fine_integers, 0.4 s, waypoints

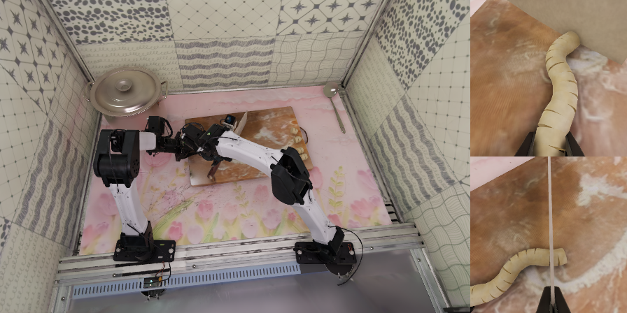R 352 34 114, 60 -28 -75, -42 -91 1, 3. L 389 155 34, 21 -85 -48, -97 -25 1, 25. Camera -185 20 944, 51 -1 -86, 1 -100 2
35203,3383,11416,27350,-5925,10292,310,38866,15531,3411,17928,-13867,10558,2540

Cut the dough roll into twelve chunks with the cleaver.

35066,3529,10653,27355,-5801,9940,0,38856,15531,3401,17926,-13864,10538,2486
